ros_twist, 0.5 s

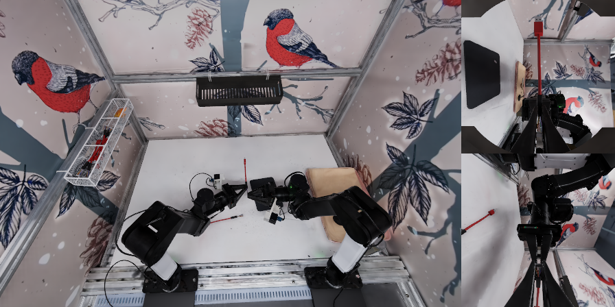R 265 -6 179, -1 100 -1, 1 1 100, 12. L 300 18 179, 50 -86 -3, 2 -2 100, 7. Camera -101 73 891, 64 0 -77, -2 -100 -1

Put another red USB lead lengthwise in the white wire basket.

right_twist: {linear: {x: -0.006, y: 0.003, z: -0.001}, angular: {x: 0.01, y: 0.00, z: 0.02}}
right_gripper: {position: 0.000}
left_twist: {linear: {x: 0.006, y: 0.003, z: -0.001}, angular: {x: 0.00, y: 0.00, z: 0.03}}
left_gripper: {position: 0.000}
